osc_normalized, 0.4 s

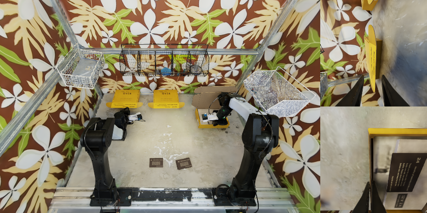R 402 -308 60, -2 9 -100, 100 0 -2, 3. L 516 300 62, 96 0 -27, -27 0 -96, 39. Camera -50 64 802, 63 0 -77, 0 -100 0

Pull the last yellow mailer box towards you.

[-0.002, -0.003, -0.003, 0.000, 0.000, 0.000, 1.00, 0.000, 0.000, 0.000, -0.003, -0.003, 0.001, 0.14]
